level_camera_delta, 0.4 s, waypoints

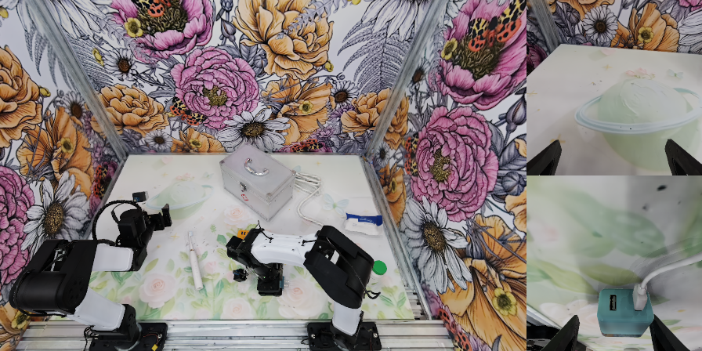R 49 838 272, 31 95 -5, 9 2 100, 65. L -389 779 513, -10 36 93, 99 -3 12, 94. Camera 868, 1 76 65, 100 -1 0

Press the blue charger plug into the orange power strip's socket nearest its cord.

R501513505502501501465
